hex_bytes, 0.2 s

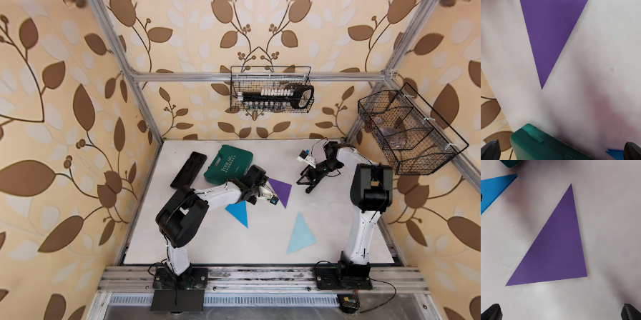R 285 799 531, -70 71 1, 44 43 79, 92. L 76 791 481, 36 76 54, -45 65 -62, 92. Camera 883, -1 78 63, 100 1 0

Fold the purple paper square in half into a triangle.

8008008008008008000078008008067FE8087F3000
